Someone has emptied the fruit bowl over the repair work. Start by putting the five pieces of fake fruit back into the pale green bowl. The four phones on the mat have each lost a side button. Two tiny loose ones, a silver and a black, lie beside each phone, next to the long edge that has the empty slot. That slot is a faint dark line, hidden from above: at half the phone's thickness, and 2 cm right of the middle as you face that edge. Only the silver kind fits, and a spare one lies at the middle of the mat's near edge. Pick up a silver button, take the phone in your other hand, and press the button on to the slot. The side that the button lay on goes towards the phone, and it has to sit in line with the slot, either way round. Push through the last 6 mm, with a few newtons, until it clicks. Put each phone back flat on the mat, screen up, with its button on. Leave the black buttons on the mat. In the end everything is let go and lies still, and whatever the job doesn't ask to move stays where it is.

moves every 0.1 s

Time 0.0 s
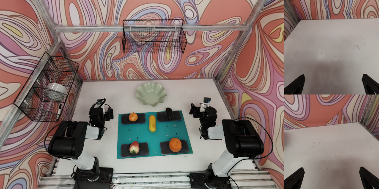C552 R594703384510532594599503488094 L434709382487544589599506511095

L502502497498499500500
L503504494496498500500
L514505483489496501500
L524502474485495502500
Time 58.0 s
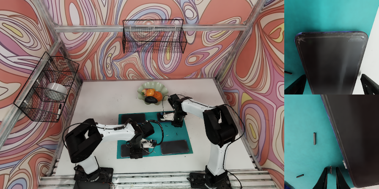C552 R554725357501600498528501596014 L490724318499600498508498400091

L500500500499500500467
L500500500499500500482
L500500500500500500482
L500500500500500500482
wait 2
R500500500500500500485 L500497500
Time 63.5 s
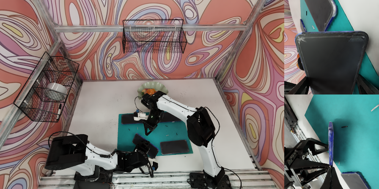C552 R505703332468583454549556567001 L505716321547558566463581455076

L502497501
L501498501500499497490
R500502499 L501498501
R500503499 L502498501
R500505497 L501497501
R500508495 L502497500
R500507495 L502498500
R498507496 L501498501
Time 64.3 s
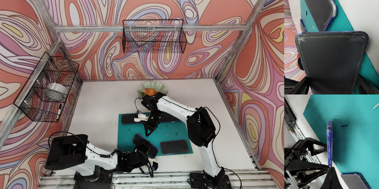C552 R505704331468583453549556566001 L505716321547558566463581455076

R497506496 L501498501
R498505496 L501498501
R498504497 L501498501
R499502498 L501498501500499497490
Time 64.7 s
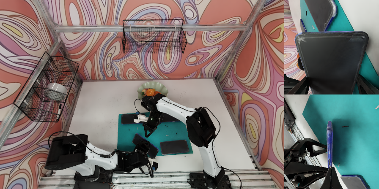C552 R505706330468583454549556567001 L505716321547558566463581455076

R499502499 L501498501
R500501498 L501497501
R500501498 L501498501
R500501498 L501498501
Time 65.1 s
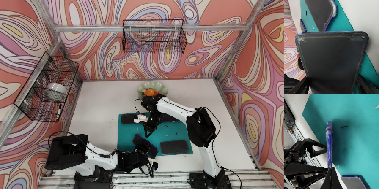C552 R505706330468583454549556567001 L505716321547558566463581455076

L502498500
L502497500
L502498501
L501498501
R500501500 L501498501
R499501499 L502498501
R498503498 L501497501
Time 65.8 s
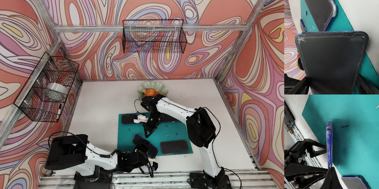C552 R505706330468583454550556566001 L505716321547558566463581455076

R497504498 L502498500
R497505497 L502498500
R497506496 L501498501
R497509494499500499500 L501498501
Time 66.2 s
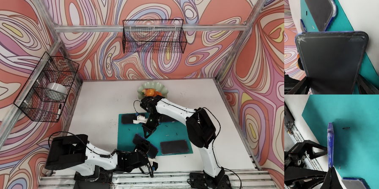C552 R504707329468583455549556567001 L505716321547558566463581455076

R498512492498500498500 L501498501
R498517487496498496500 L502498500
R498523483494497495500 L501498501
R499528478493496494500 L501497501
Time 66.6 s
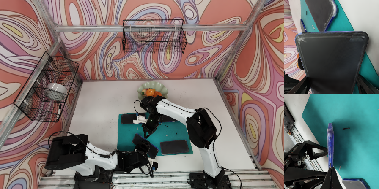C552 R503707329467583456550555567001 L505716321547558566463581455076

R499533474491495492500 L501498501
R500536471490494491500 L502498500
R500540468489494490500 L502497500
R501539468489494490500 L502497500
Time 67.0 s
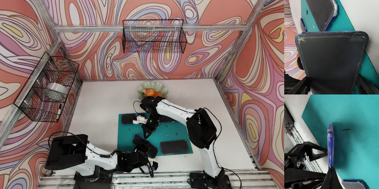C552 R503708329467583456549555568001 L505716321547558566464581454076

R501538469489494490500 L502497501
R502528477491496492500 L502497501
R502521483493498494500 L502498500
R501515489495499496500 L502497500
R500508494497500498500 L502497500
R500508495497500498500 L502497500
R500507495497500498500 L502498500
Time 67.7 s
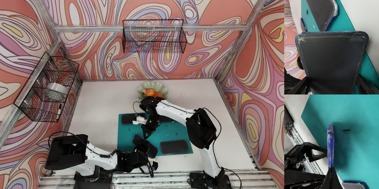C552 R503708329467584456549555567001 L505716321547558566465581454076

R500507495497499498500 L502498500
R500507495497499498500 L502498500
R500507495497499498500 L502497500
R500507495497499498500 L502497500
R500507495497499498500 L502498501
R500507495497499498500 L502498500
R500507495497499498500 L502498500
R500507495497499498500 L502498500
R500505496497499498500 L501498500
R500503498497499498500 L500498499
R501499500497499498531 L500499499
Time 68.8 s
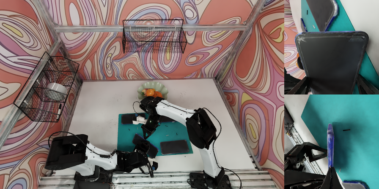C552 R503708329467584456550555567005 L505716321547558566464582454076

R501496502497499498531 L499499500
R501495504498499499521 L498499500
R503498504
R505500503497499498500
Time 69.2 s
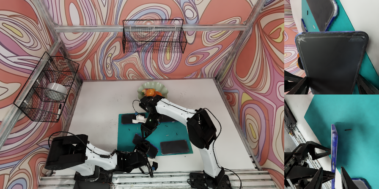C552 R502705329467584456550555567031 L505716321548558566465582455076

R505499504497499498500
R504499505 L498500500
R505501505
R505504504498499499500 L498499500
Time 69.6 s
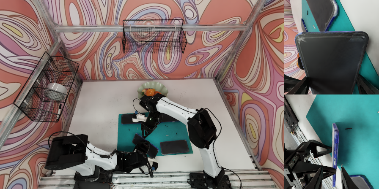C552 R503703330467583456549555567031 L505716321548557566465582455076

R504505504 L498499501
R503505504 L498500501
R503506503
R502505503
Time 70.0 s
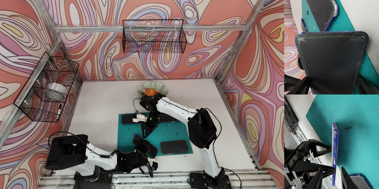C552 R503703330467583456549555567031 L505716321548557566465582455076

R502505503
R502505503
R501506502
R501505500
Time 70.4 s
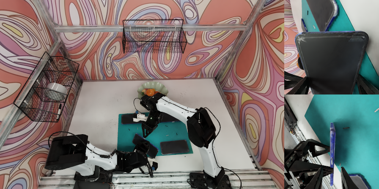C552 R504704331468583455549556567031 L505716321548557566465582455076

R500502499
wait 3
R501497502
R503495503500499500500
R521497505508492500507
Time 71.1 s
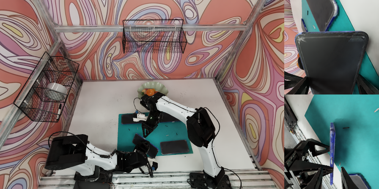C552 R504703331468583454548556568032 L505716321548557566465582455076

R539501506516485499507
R563508501524478496525 L495496499500499501490
R575506500532473497522 L492492499499499504490
R581505498534469497532 L486482498496498507490
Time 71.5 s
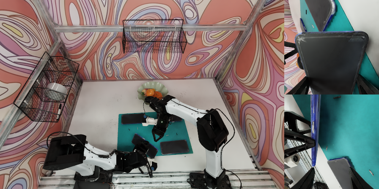C552 R520706329478589460539546580058 L504716321547558566463581455076

R582508498534467496522 L483472497493497509490
R580512498531467493523 L483472493480492506490
R579514497528468491512 L485476490468485502490
R570513497524472491506 L483487491461478502490
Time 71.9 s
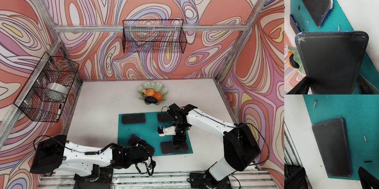C552 R549709323491598481511520597090 L498710318536575555458566437076

R563511497520476491500 L480496490458474504490
R548509499516481492500 L481502491459472506490
R537507499512486493500 L484505491460471506490
R524505501509491494500 L487508494464471507490
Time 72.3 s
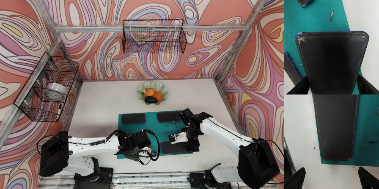C552 R563711320497600492495508600090 L492712318515595527475531408076

R516504501507495495500 L490509496468471508490
R510503503505497496500 L496508500474474507490
R508503502504499497500 L501506504480477505490
R507502503504500497500 L502504504487483503490
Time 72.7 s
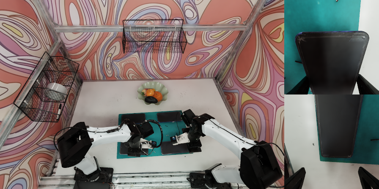C552 R565711320499600494492505599090 L489718319500600504498504400076

R507502502503500497500 L502504503491488502490
R506502502503500497500 L502502501495492501490
R506502501503500497500 L502499501497495500490
R505502501503500498500 L503495501499496498490
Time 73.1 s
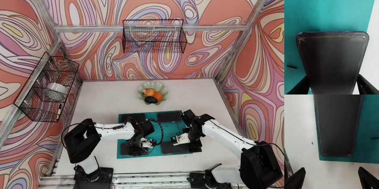C552 R566712320500600496491504600090 L489721319497600498503498400076

R503501501 L504493502500496498490
R502500501 L504493503500496498490
R501500501 L504493503500497498490
L504493503500497498490
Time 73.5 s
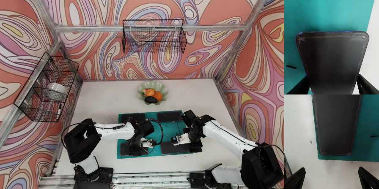C552 R566712321501600498491502600090 L489721319497600498504498400076

L504493503500497498490
L504493503500497498490
L503495502
L502501501501499498490
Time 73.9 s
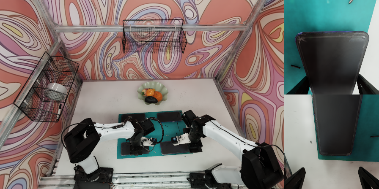C552 R566712321501600498491503600090 L490720320499600498506498400076

L502507501
L500511500
L497514498500500501490
L495513497499500502514
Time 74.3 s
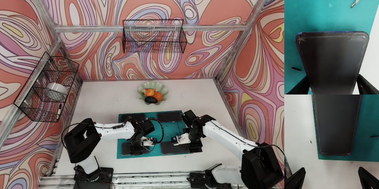C552 R566712321501600498491502600090 L491721320500600499507499400077

L496511497499500502511
L495507497499501502509
L494506496
L491494495498500503500
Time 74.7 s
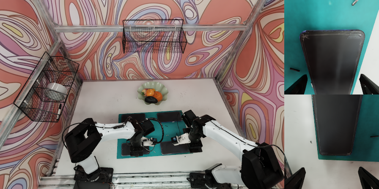C552 R566712321501600498491502600090 L491722320500600499507499400087

L489482494497498504500
R496501501500501500500 L494476507499480503500
R492502502500502500500 L502473521501462500500
R483504503501503501500 L502484532502446500500
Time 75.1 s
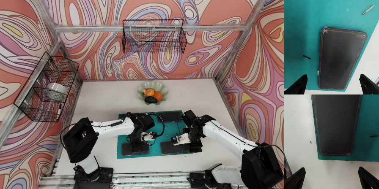C552 R566712321501600498492502600090 L491714324500600499529499404087

R475506505501503501500 L500495536500436502500
R469508506501503501500 L498505536498433503466
R466508508501504501500 L499508537498431503466
R465506509501503501500 L500509537499433502460
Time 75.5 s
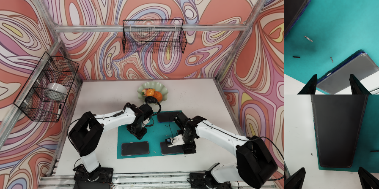C552 R558715320502600497490504599090 L492713338500600499582499442049

R466504509502503501500 L501510537500435502470
R473503508501502501500 L500513532499444502472
R479502506 L500514528499451502486
R486501506 L499513521499463502494
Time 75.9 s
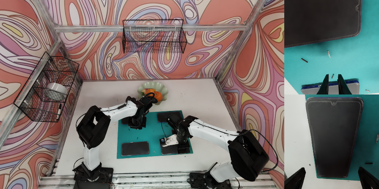C552 R552717321502600497490503599090 L493715349501600499600499495016

R490500505 L500511516499472502500
R492499504 L499509509500483502500
R492499504 L499508505500490501500
R492499504 L498507502500495502500
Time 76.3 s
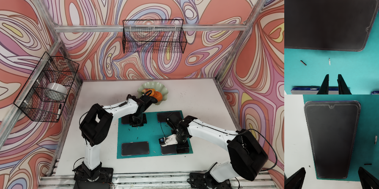C552 R551717321502600497491503600090 L493716352501600499599500513015

R493499504 L498507501500497502500
R496500502 L498507501
L498507501
L498507501
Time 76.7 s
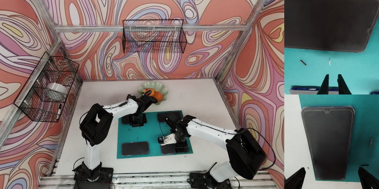C552 R549717322502600498492502600090 L493717352500600499599500515015

L498506501
L498504501
L498502501
L498501500
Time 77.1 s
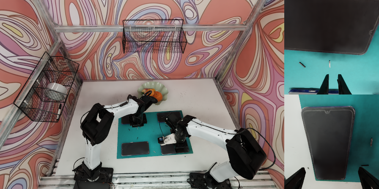C552 R549717322502600498492502600090 L493718352500600499599500515015

L498501499
L498501499
L499501499
L499501498
L499501498
L499501498
hold
L499501498
hold
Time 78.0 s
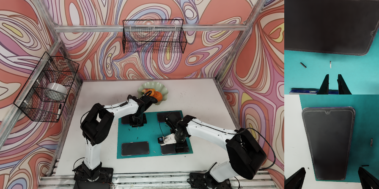C552 R549717322501600498492502600090 L493718352499600499599501515015

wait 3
R500503500 L500502500
R500506499 L500505501
R499511499 L499509501
R500514498 L499511502
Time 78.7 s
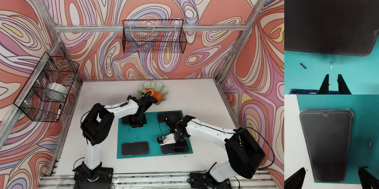C552 R549717323501600498492502600090 L492719352499600499599501515015

R501516496 L499512502
R502513496 L500509504
R501512497 L500507504
R502511498 L500506504
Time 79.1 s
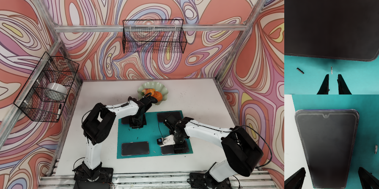C552 R548721323501600498491502600090 L492722352499600499599501515015

R502512497 L499507503500501499500
R502510497 L499506502
R503509497 L500505502
R503508497 L500504502
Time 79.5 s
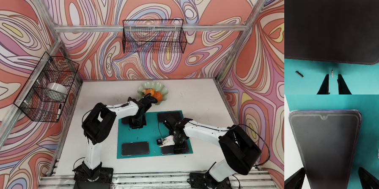C552 R548723323501600499491502600090 L492723352499600499599501516015

R503506496 L500503502
R503505496 L500503501
R503504496 L500502501
R503504496 L500502501
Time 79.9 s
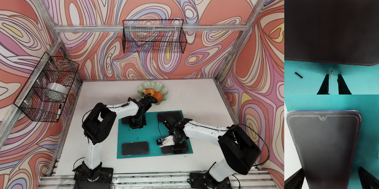C552 R548724323501600499491501600090 L492724353499600499599501515015

R504504495
R503503496
R502502497
hold
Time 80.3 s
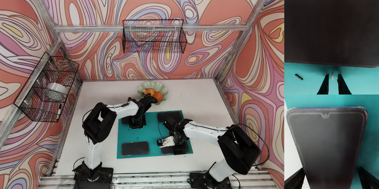C552 R549725322501600498492502600090 L492724353499600499599501515015

hold
hold
hold
R502500499
R502500498
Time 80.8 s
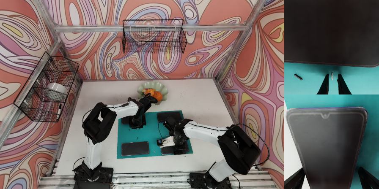C552 R549725322501600498492502600090 L492724353499600499599501515015

R500498500500499500467
R500497501501499500467 L500500500
R500497500500499500482 L500501500500500500485
R500496500500499500482 L500501500500500500485
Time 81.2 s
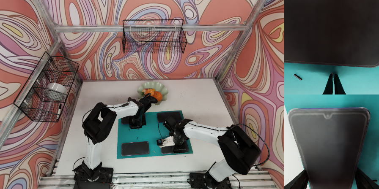C552 R548725322501600499492501600076 L492724353500600499599501515002

R501494498499499500482
R503492497498499499490 L499500500
R501481498500499500490 L497493497498500502500
R499470500502499501490 L494485494497500503500
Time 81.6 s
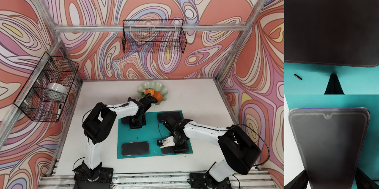C552 R549724321502600497492503600076 L492724352499600498599501515001

R487462508514495507490 L495472491495503502500
R474457519527492513490 L499461490495505500500
R466456522538489517490 L512457480491521493500
R465459523544489519490 L523456469486535486500
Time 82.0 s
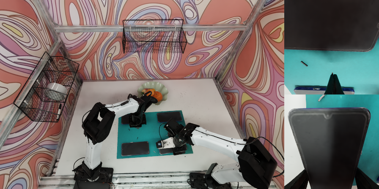C552 R543715321490598517482481596076 L493717350500600491600501505001

R464461522547490519490 L533456460483547479500
R461458525550492520490 L538457454482552475500
R459457525550493520490 L540460451484554471500
R459455524550495521490 L540463450485554469500
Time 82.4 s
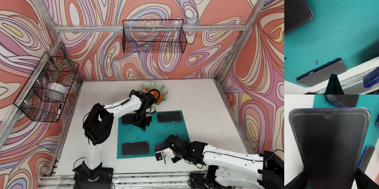C552 R536713318473584547470446579076 L504707340514595474589476461001

R462457521545497520490 L538467454487550469500
R465458519540498520490 L539469459490546468500
R469462518532500519490 L532478464492536474499
R473467517525501518490 L526484468493527479499
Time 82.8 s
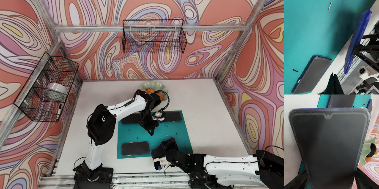C552 R531714317462567564465426557076 L514700331524588458556452433001

R478474517519503516490 L519495473495517486500
R482478517515505514490 L516503478497510490499
R484479516512505513490 L512505483497506494499
R487482515510505511490 L508503486497504496499
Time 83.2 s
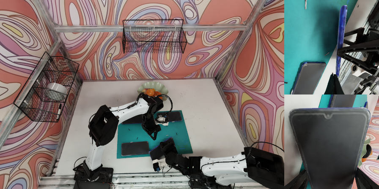C552 R529717318460561568467421552076 L517702325525585453546447429001

R491485513508504509490 L507498491498502496499
R493488511507504507490 L505497492498502496499
R497494507504503503490 L504497492498502497499
R501499504502502500490 L505496493498502497499
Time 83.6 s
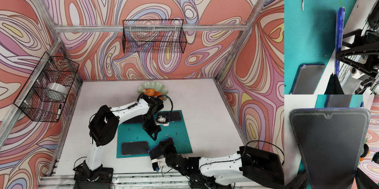C552 R528716319459558570469419550076 L517703325525585453545447428001

R502499504 L505495493498502497499
R502499504 L505495493498502497499
R502499504 L504496494498501497499
R502499504 L503496496
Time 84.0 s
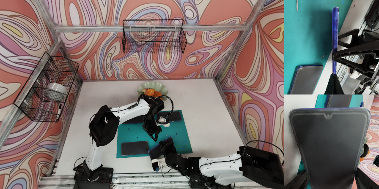C552 R528716319459558570469419550076 L518702324526583451543445429001

R502499504 L501497498
R502499504 L500498499
R502499504
R502499504
